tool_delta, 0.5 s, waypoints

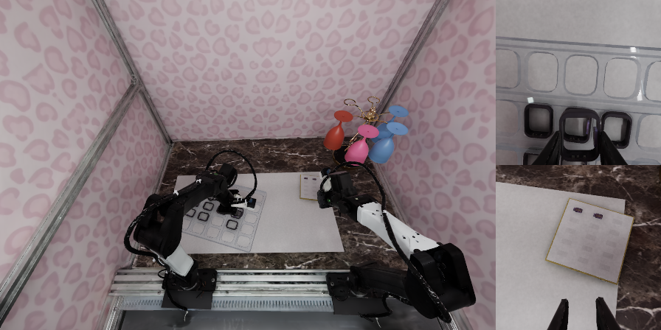R 274 780 422, -10 81 58, 98 0 17, 27. L -89 820 382, 32 95 -4, -22 3 -98, 37. Camera 887, -4 79 61, 100 5 0

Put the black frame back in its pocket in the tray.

R500500500500500500503 L438526474501502509463
